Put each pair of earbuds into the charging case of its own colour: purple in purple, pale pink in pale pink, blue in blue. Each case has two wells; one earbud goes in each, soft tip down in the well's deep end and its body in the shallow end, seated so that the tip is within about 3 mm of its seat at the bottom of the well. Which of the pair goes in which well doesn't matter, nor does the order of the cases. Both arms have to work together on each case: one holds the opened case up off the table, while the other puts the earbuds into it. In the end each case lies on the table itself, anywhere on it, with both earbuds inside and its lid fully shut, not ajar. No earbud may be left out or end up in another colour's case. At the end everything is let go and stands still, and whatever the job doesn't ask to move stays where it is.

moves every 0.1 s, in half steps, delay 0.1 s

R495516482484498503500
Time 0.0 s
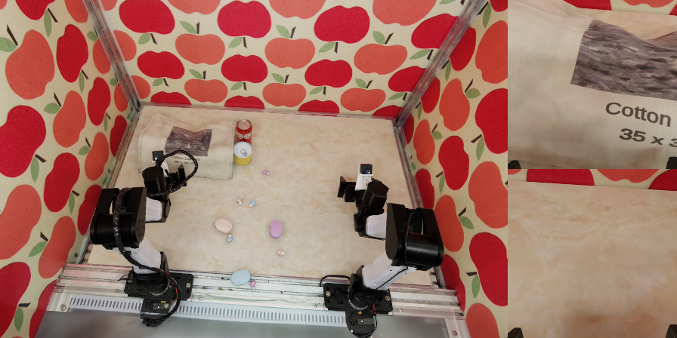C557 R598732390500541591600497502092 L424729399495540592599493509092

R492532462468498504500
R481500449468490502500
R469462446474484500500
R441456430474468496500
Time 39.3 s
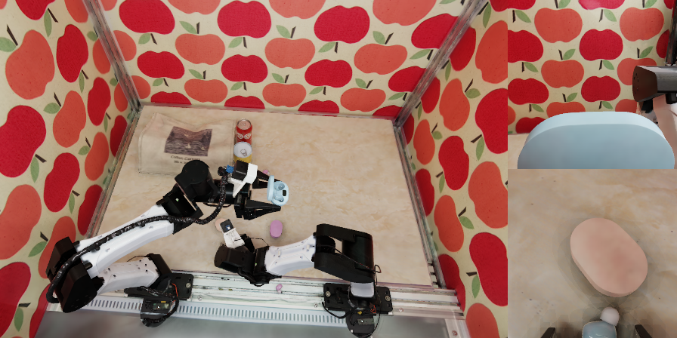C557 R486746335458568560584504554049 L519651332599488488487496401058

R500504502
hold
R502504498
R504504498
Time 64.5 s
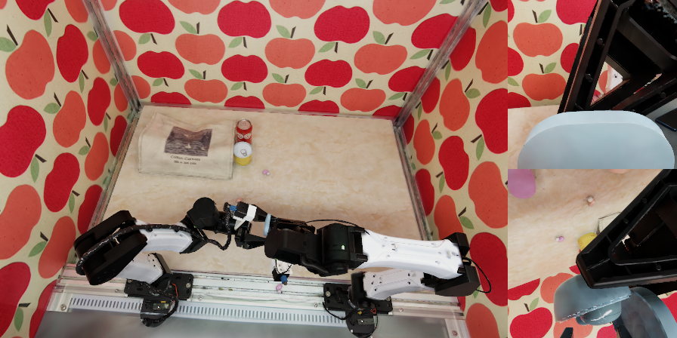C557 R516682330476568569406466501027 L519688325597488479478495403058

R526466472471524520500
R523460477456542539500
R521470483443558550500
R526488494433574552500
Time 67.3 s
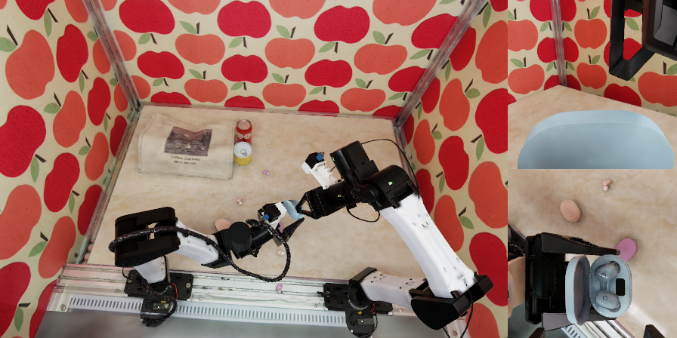C557 R539682334443582511574544551063 L533692342584489553553497415058

L502490502
L502494502
hold
hold
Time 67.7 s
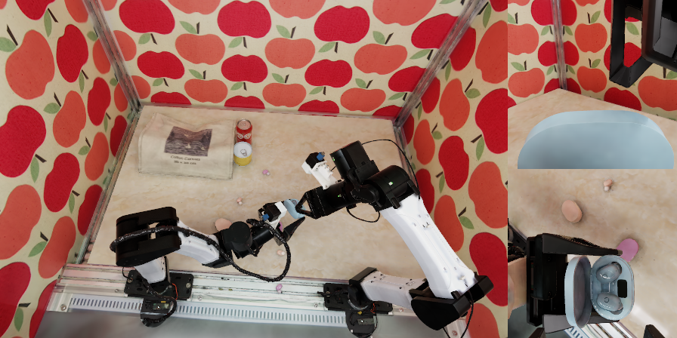C557 R538682334443581511574545550063 L533691342584487553553496415058

hold
hold
R481506511500498504500
R461514522499498510500
R461530519499500508500
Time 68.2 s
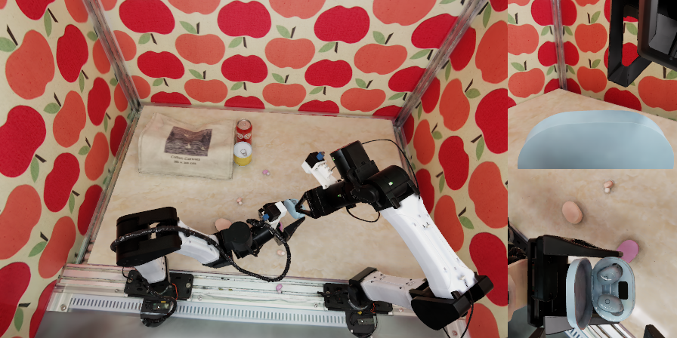C557 R537681335442580511573546551063 L533691342584487553553496415058

R471548512
R489542509500500498500
R501526510504502496500
R519504521517502481500
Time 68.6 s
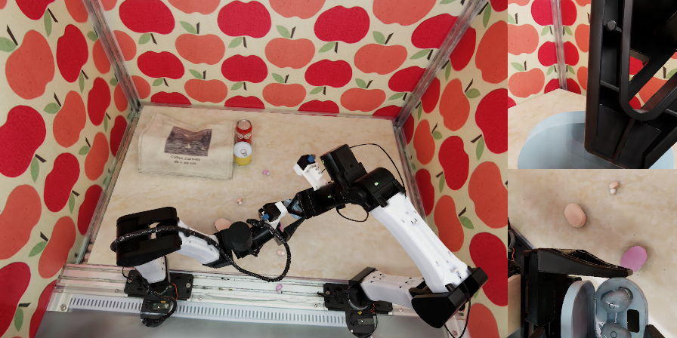C557 R533687336440580509572548550063 L533691342584487553553496415058

R540500528526502466500
R554496535533500454500
R563494540535500446500
R554502533525500452500
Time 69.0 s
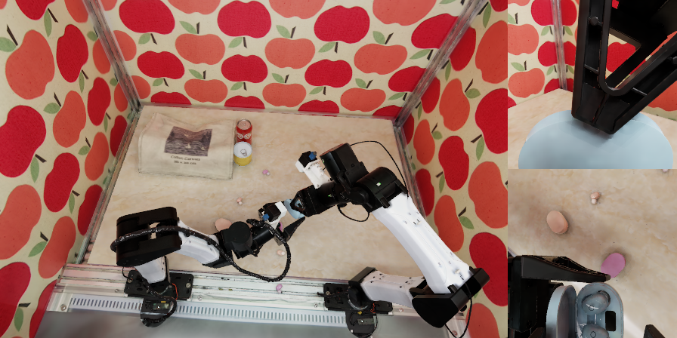C557 R537685340449584520577533554063 L533691342584487553553496415058

R546510523518500461500
R520514501512502475496
R495514484511502487500
R476514473512502495500
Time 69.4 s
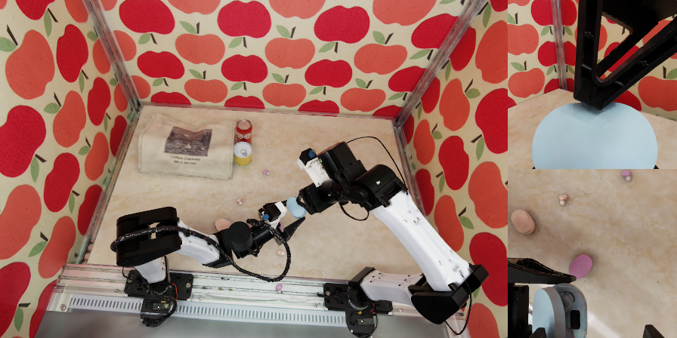C557 R541685343462588528580517557061 L533691342584487553553496415058

R472514474512508503500
R485508491510510503500
R496504504508512501500
R503508514504512498500
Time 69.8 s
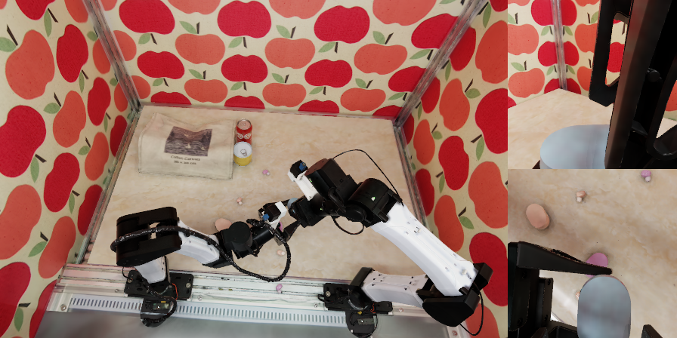C557 R536686337459586530578516561060 L533691342584487553553497415058

R505518512502508494500
R505530510497506490500
R503542508493504486500
R501542508493502484500
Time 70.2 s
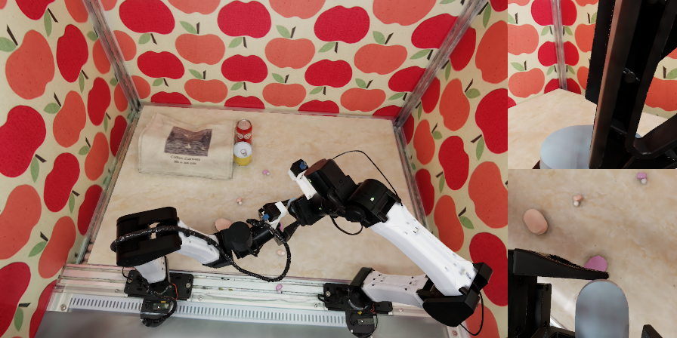C557 R536687338460586531580516558060 L533691342584487553553497415058

R500540506493502484500
R502528504497502488500
R506522504499502490500
R508518503499502492500
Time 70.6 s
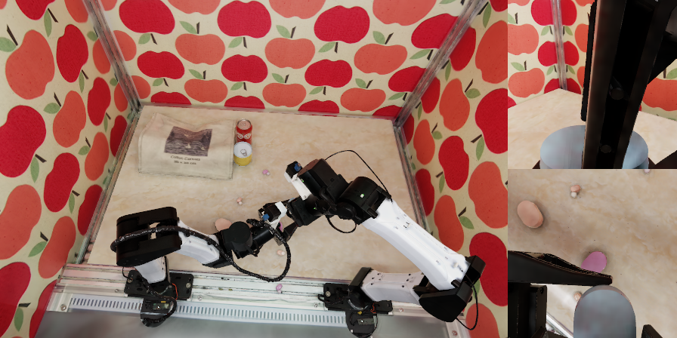C557 R535691338463589528580515558060 L533691342584487553553497415058

R508516505499504492500
R508514505501502492500
R508514505499502492500
R506514504500502494500
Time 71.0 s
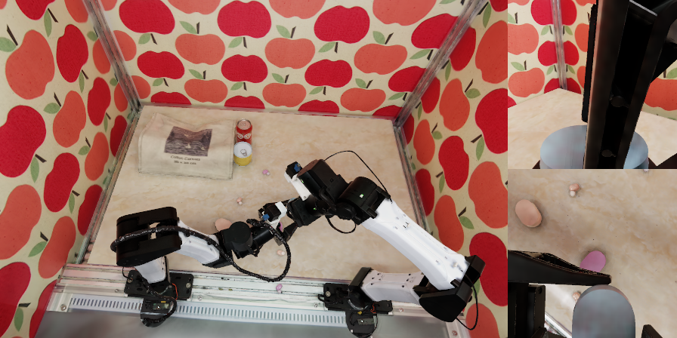C557 R535691338464589528580514558060 L533691342584487553553497415058

R504510504
R502506502
hold
hold
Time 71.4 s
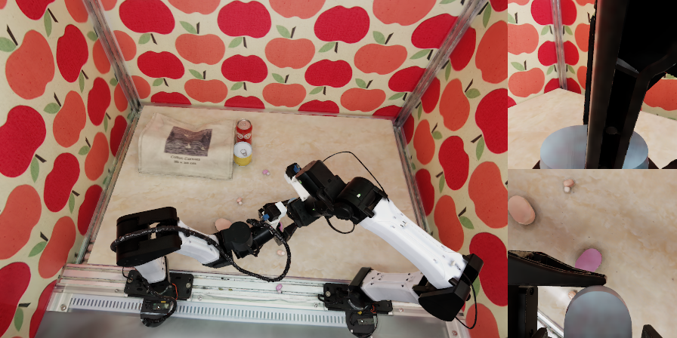C557 R536693339467590528581512557060 L533691342584487553553497415058

hold
hold
R500500500500500500474
R500500500500500500474
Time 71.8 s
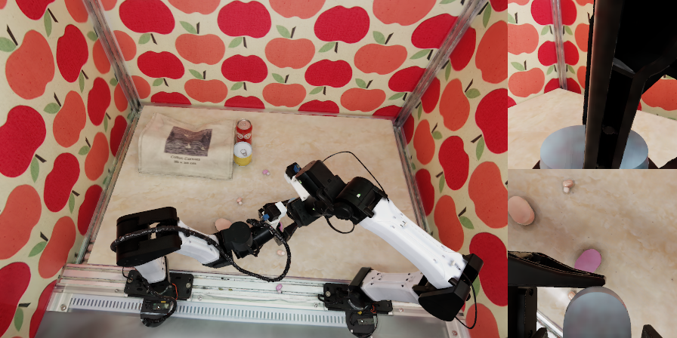C557 R536693339467590528581512557054 L533691342584487553553497415058

R500500500500500500487
R498500498500500502494
R498500498500500500494
R498500498500500500494
R498500498500500500504 L500500500500500500520
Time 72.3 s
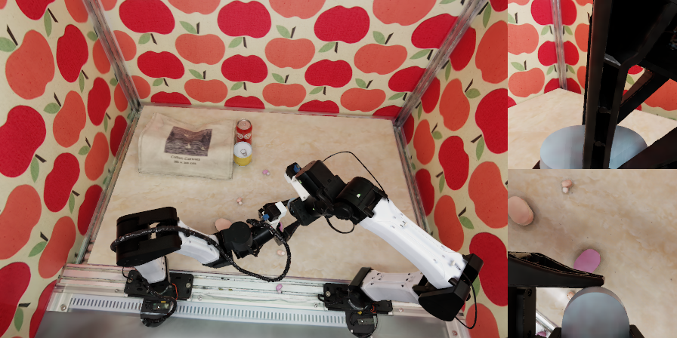C557 R536693339467590528581512557041 L533691342584487553553497415058

R500500498 L498500500500500500520
R500500500 L498500500500500500515
hold
hold
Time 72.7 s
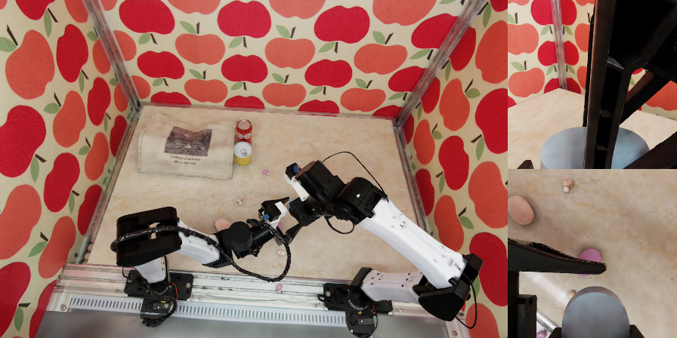C557 R536693339467590528581512557041 L533691342584487553553497415076

hold
L481502489
L465504478
L448506469
L441498462
R498500530506520504500 L456490475
R496504560510540505500 L473488490502496496500
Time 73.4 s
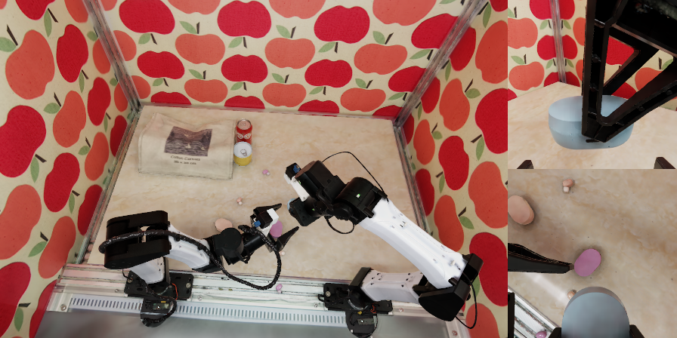C557 R536693339467590528581512557041 L527694337585489552552497415076

R495534584512548505500 L488488499502496496500
R500562598512548503500 L492492499
R524596587512540501500 L492492497
R539612572512530503500 L492492497
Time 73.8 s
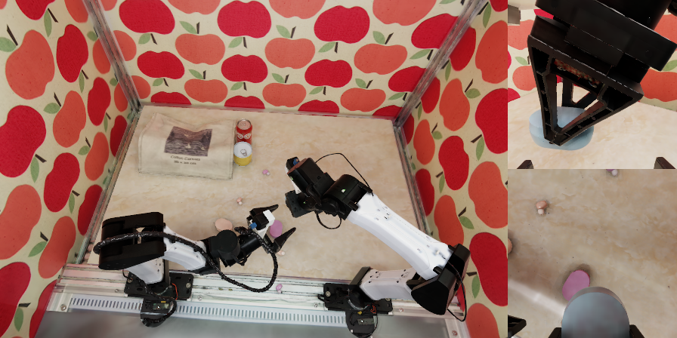C557 R536701348474589536591510540041 L525693337584489553553497415076

R555624553512522503500 L494492496
R561622542512516503500 L496494498
R554606533512510503500 L498496498
R546596525512506503500
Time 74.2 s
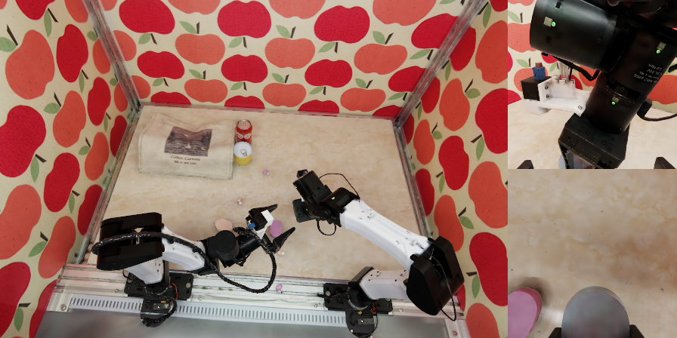C557 R548727352484592536596507525041 L524692336584487553554497416076

R523570519510502503500
R509556513508498503500
R497536514506496504500
R497526510504496502500
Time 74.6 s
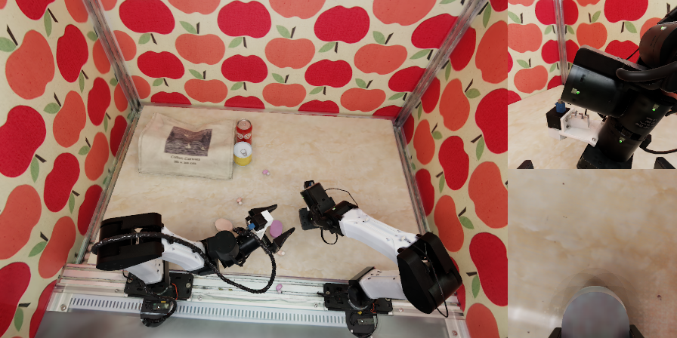C557 R554741352486592538597505522041 L524692336584487553554497416076

R498516506
R498510504
R500506502
R500504502
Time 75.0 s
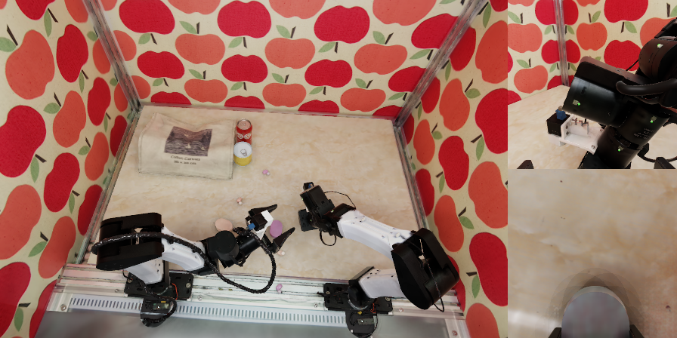C557 R554743353486591539597506522041 L524692336584487553554497416076

hold
R502504498
R502504498
R502504498
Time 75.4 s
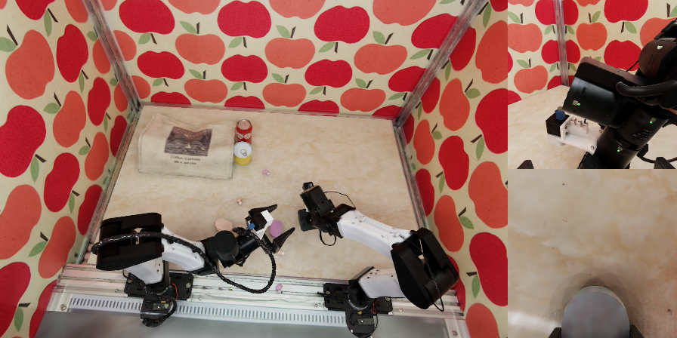C557 R553744353485591539597506523041 L524692336584487553554497416076

R504504498
R504504498
R504504496
R502504496
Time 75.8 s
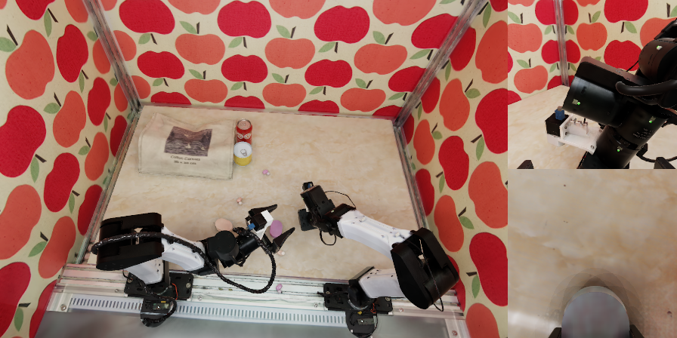C557 R553744354485591540597506524041 L524692336584487553554497416076

R502504496
R504504496
R502504496
R502504496
R502504496498500498524
R502502496498500498524
R502500498498500498515
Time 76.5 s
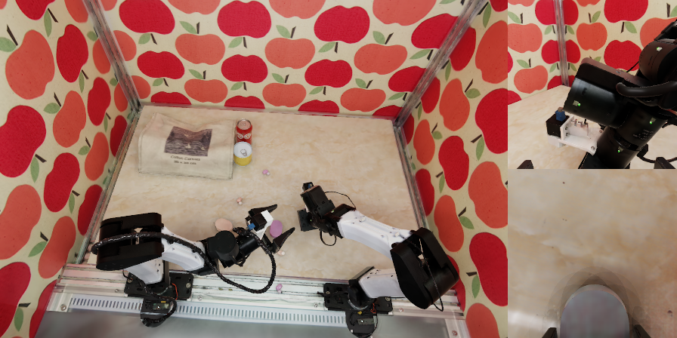C557 R554745352486591538597505524062 L524692336584487553554497416076

R498492504
R496490506
R496490506
R505482492500502500500 L492548503506500532483
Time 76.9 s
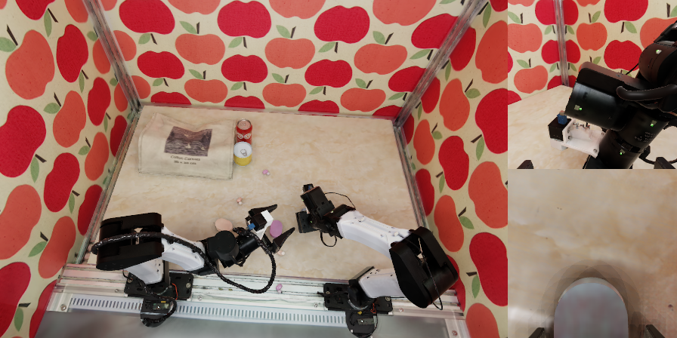C557 R554745352486592537597505524063 L524692336584487553554497416076

R514476475498504498500 L486592505512498565483
R510436471510502505500 L460606507518498587490
R504402472523500515500 L441604510520498597500
R493392484534498524500 L420596509521502603500
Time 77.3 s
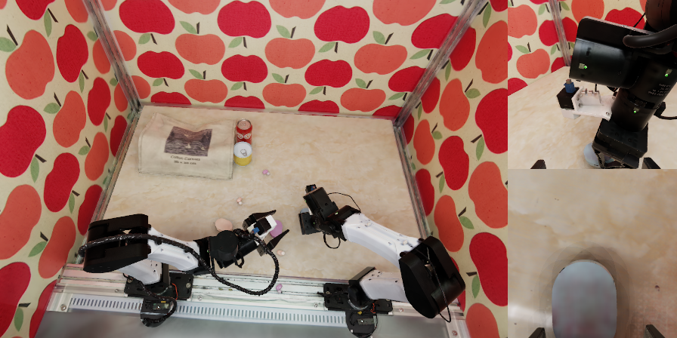C557 R556740349485591539597506524063 L522698336585504553552514416060

R488404493538496528500 L409598512521506609500
R494466502523498519500 L400602510517514617500
R500520504511500509500 L396594505512520620500
R504548506502502502500 L390586501504532622500
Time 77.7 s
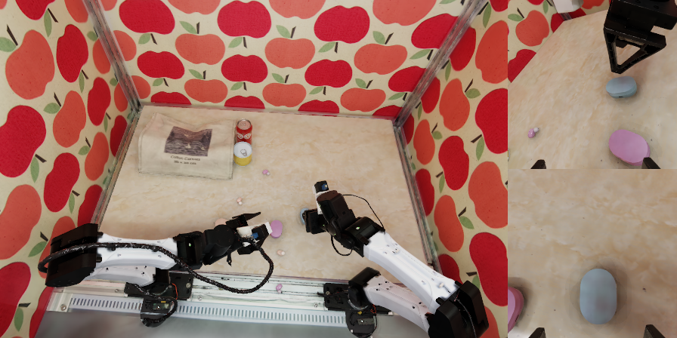C557 R554726349474580555595513527063 L510706337576534554538545419059

R504546508500500500500 L383582495496538623500
R499522512 L375578496484546619500
R493500514506500506500 L371574492473550616500
R491494513506498506500 L380570504460544601500
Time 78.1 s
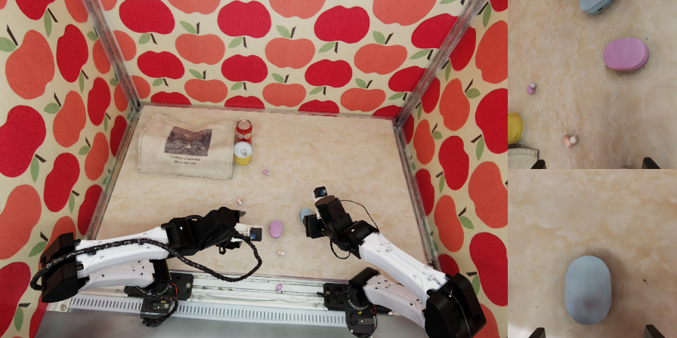C557 R556734348477582552596511525063 L496714341554570546499555417059

R493496508506498506500 L388564509451538585500
R494496506504498504500 L414548507454526561500
R494498506 L440532502460518539500
R496498504 L469514490473514520500
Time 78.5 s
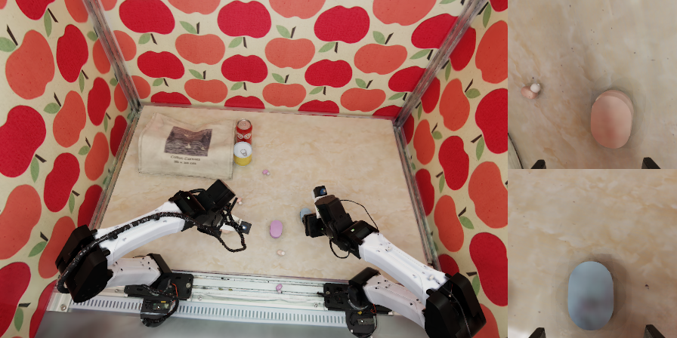C557 R556734349475581553596512526063 L481723347524594526471533410059

R496500502 L485506487483510509500
L493500488488506505500
L497498490490502503500
L498498494490500503500
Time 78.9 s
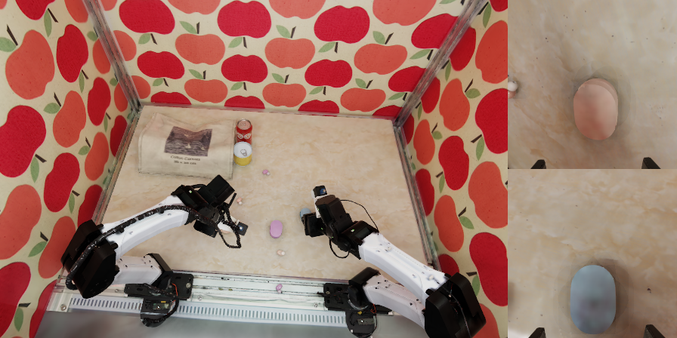C557 R555734350474580554596513526063 L479725346520596519465525410059

L500498496492500501500
L500498496492500501500
L498500496
hold
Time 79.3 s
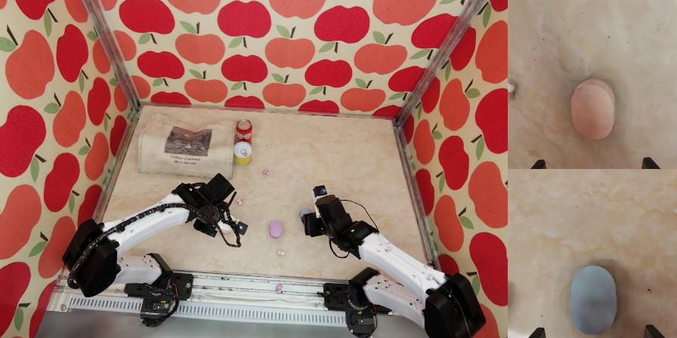C557 R555734350474580554596513526063 L479725345519597516464522409059

hold
hold
hold
hold
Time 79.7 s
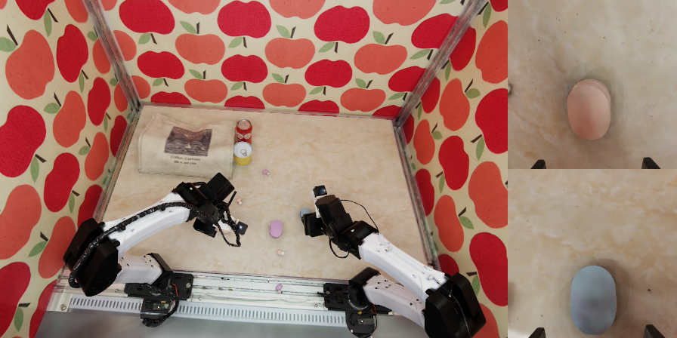C557 R555734350474580554596513526063 L478725345519597515464521409059

hold
L504506506498498502500
L509514509496496504500
L513526511491496509500
L513536511489496511500
L513540513489496513500
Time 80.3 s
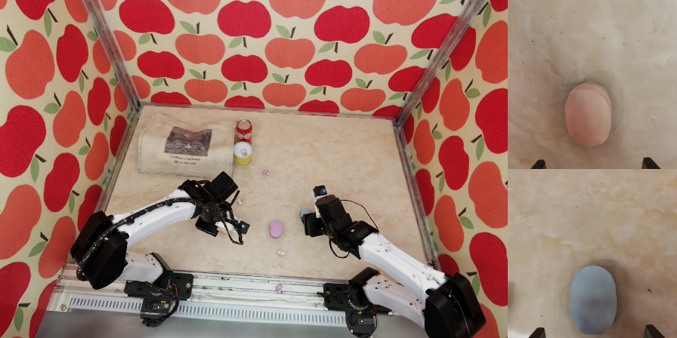C557 R555734350474580554596513526063 L479728346515598511463515408059

L513540511489496513500
L511540509487496513500
L511540509487496513500
L508534505489496513500
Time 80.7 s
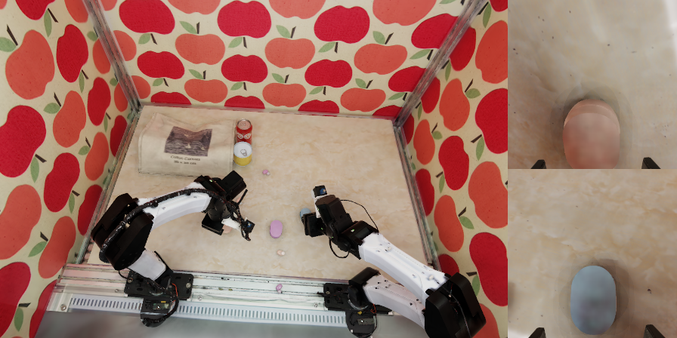C557 R555734350474580554596513526063 L481735348507600503463505407059

L506528504491496511500
L502516502496496506500
L500508498
L498504496
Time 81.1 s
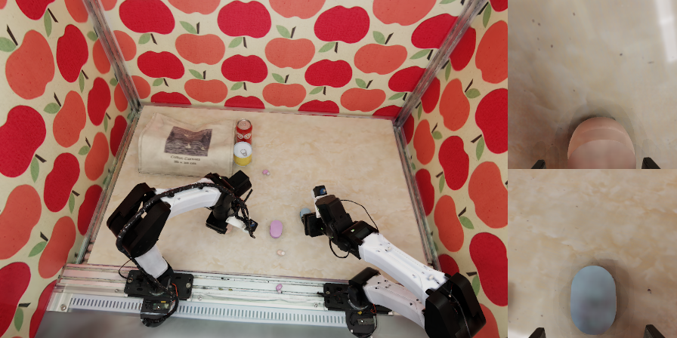C557 R555734350474580554596513526063 L482739349502600498463499407059

L498502496
L498502496
L498502496
L498502496
L498502498
